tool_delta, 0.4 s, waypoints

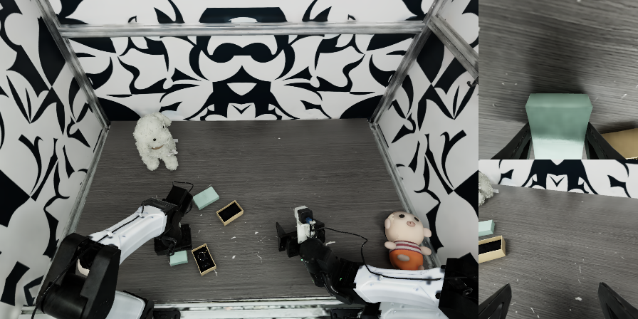R 169 779 356, -24 35 90, 97 -1 26, 90. L -180 858 306, 0 100 0, 98 0 20, 50. Camera 876, 1 80 60, 100 -1 0

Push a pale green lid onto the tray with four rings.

R500500500500499499501 L496499472500500500497
